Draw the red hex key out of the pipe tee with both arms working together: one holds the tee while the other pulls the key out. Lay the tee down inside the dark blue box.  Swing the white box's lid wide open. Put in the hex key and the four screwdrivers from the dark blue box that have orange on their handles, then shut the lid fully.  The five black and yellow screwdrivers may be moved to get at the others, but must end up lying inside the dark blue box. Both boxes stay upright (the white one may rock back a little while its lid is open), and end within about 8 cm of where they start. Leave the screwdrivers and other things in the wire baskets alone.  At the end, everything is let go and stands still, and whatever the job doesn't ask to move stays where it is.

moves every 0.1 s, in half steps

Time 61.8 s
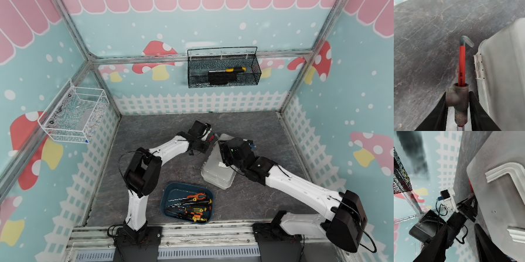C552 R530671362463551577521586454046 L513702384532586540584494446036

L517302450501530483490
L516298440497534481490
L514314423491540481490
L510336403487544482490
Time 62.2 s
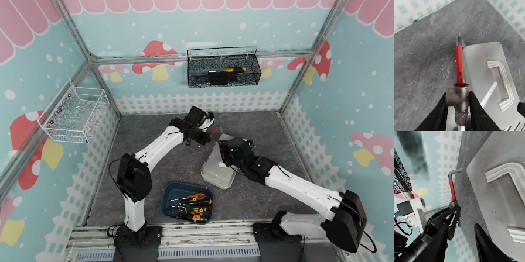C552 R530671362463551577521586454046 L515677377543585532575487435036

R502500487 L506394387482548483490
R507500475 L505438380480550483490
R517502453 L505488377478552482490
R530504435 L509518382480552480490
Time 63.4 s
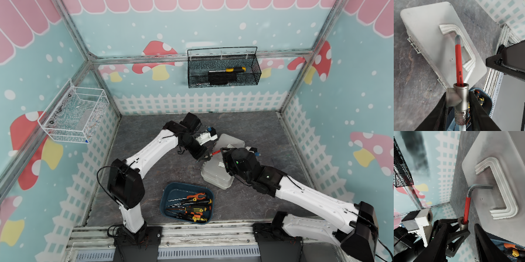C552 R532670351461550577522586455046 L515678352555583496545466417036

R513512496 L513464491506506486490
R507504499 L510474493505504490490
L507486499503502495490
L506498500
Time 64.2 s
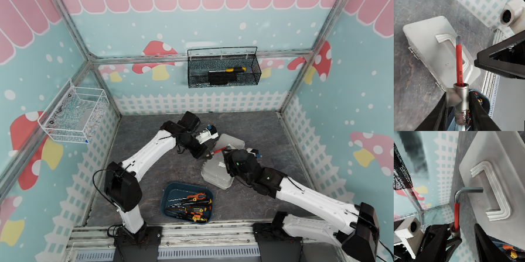C552 R533671350463551578521586454046 L516674351560580497541467415036

hold
L499504501
L499504501
L499504501
L499504501
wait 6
R502498517497496503486
R505498533495494507486
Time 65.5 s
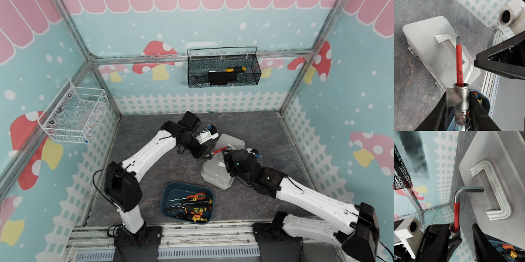C552 R533671350462551577521586454040 L516674351560580497541467415036

R496508549495492507493
R481516554497490505500
R466520546500488503500
R465510542501490504500
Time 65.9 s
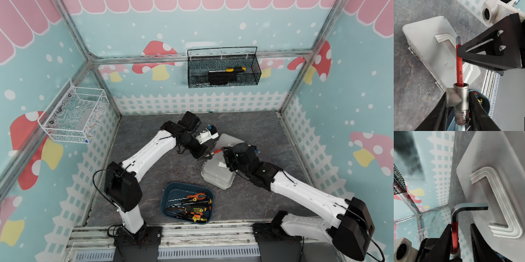C552 R533676358461553575521585451032 L516674351560580497541467415036

R474496528504494504500
R483488520504496504500
R489482515505496503500
R491484514
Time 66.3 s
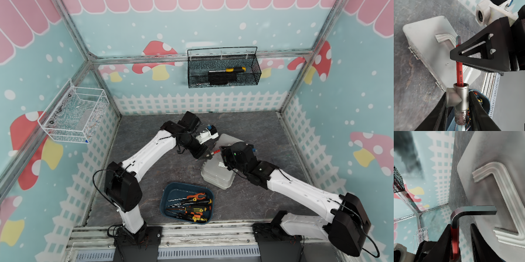C552 R531677359459552575521585452032 L516674351560580498541467415036

R492486512
R494488511
R495488510
R495490507
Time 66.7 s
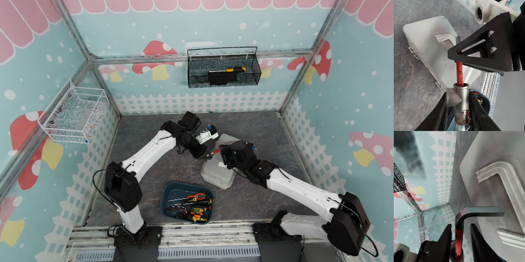C552 R531676361458551575520586453032 L516674351560580498541467415036

R498494504
hold
hold
hold
hold
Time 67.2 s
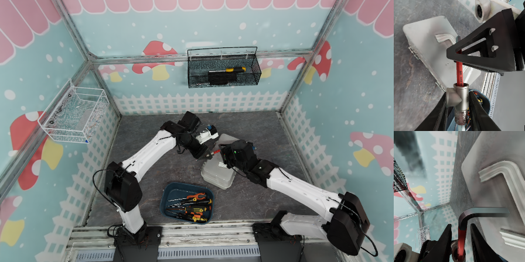C552 R530675361458551575520586453032 L516674351560580498541467415036

R500500500499502501468
R500500500499502501468
R500500500499502501487
R500498500500502500489
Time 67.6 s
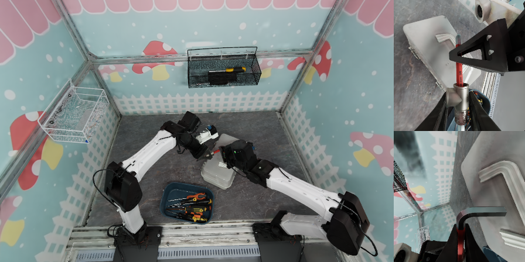C552 R530675361458551575521586453011 L516674351559580498541467415036

R500498500499502501489
R500498500499502501489
R512500505
R522500510
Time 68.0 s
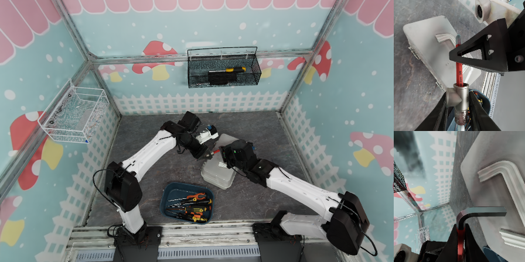C552 R530676361458552575520586452011 L516674351559580498541467415036

R547500522
R568500531
R583500536 L499500493
R589500536 L498500491
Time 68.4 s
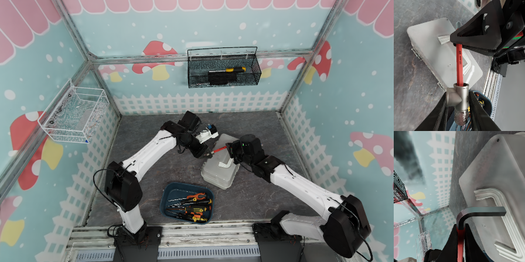C552 R541677367460553574519584449012 L516674353559580499542468415036

R585498534506496500490 L498500489
R574498528507490499490 L498500491
R556496520508490500490 L499500493
R537498515508488500490 L499500496
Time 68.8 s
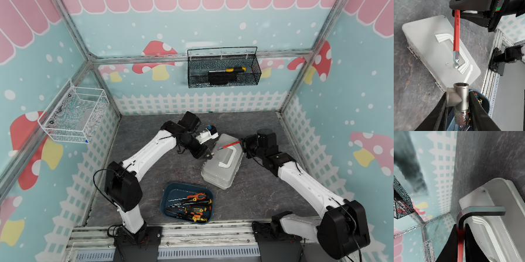C552 R557677374463554576517584449012 L516674351560580497542466416036

R508498503507486502490
R493498498507486502490
R487500498506488500490
R490500498506490500490 L500498503
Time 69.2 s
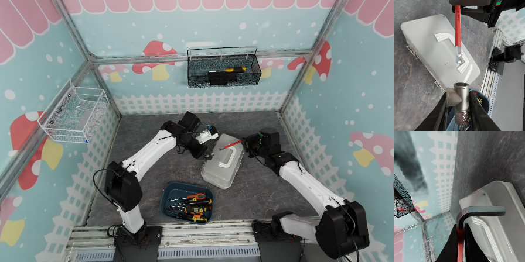C552 R557677374461553575518585450012 L516674351560580496541465416036

R492500500506492500490 L500498503
R493498498506494500490
R496498498504496502490
hold
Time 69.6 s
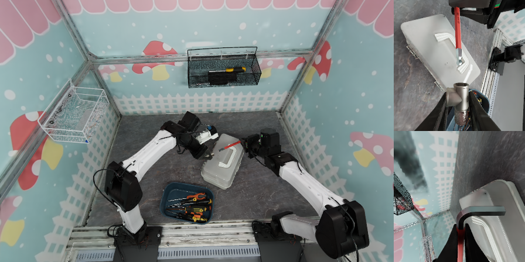C552 R557677374459552575519585451012 L516674351560580496541466416036

hold
R500496500
hold
hold
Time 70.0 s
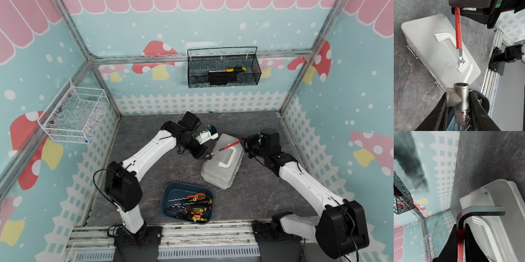C552 R556677374458551575519586452012 L516674351559580497542466416036

hold
hold
R510498502496496493490 L486498491504508504490
R520498504492492485490 L473500479508514509490
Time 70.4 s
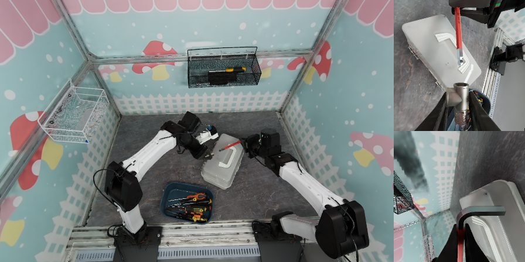C552 R557677374458552574520585452012 L516674351559581497540468414036

R542500508480484469490 L438500451517530519490
R557498513470474454490 L404500425527542530490
R570506512459468443490 L378504406532554539490
R575524500450462435490 L367510399536560543490
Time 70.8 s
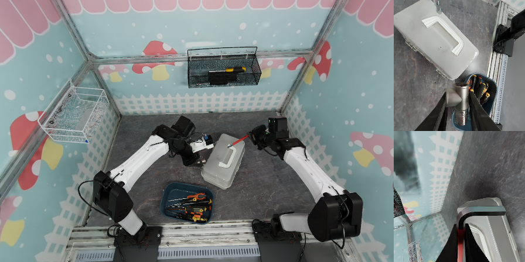C552 R568672380465566567540575448012 L504673341548588499525485404036

R576540486441458432490 L365542403536562546490
R579548475437458430490 L366572405533562549490
R578558467440462433490 L384602421526554544490
R574564463442464439490 L403616439523548538490
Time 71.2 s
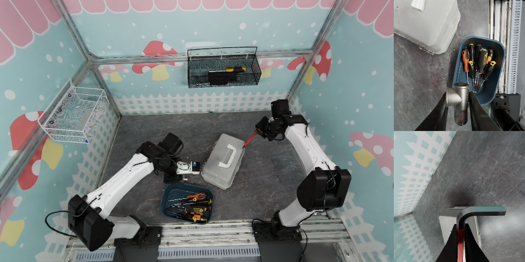C552 R580675384479586547569547445012 L485684325530595502498503400036

R557588459452472452490 L435616467518536526490
R545606463459480464490 L461608487518526517490
R530598465469486474490 L484596506515514508490
R521584473476492482490 L498592513511508503490
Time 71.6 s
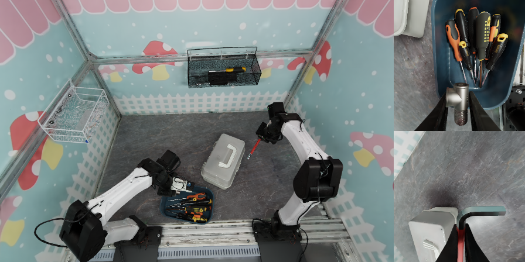C552 R586686381489594532581527447012 L477702320520598504484508402036

R515554484484496488490 L503574516508504500490
R512532489488498492490 L505562514
R508522488489500494490 L505550512
R508522485488500495490 L504544507
